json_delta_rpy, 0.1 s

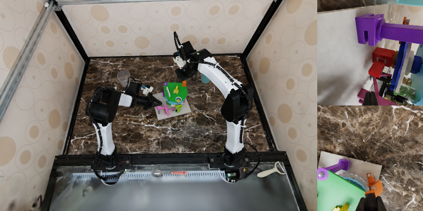R 426 -78 178, 33 18 -93, 47 -88 0, 15. L 332 46 46, 6 -90 -43, 6 -43 90, 0. Camera -150 43 923, 47 1 -88, -2 -100 -2

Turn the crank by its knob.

{"right": {"position": {"x": 1.4, "y": -6.7, "z": -1.0}, "rotation": {"roll": 0.0, "pitch": 0.1, "yaw": -0.2}, "grip": 0.10}}
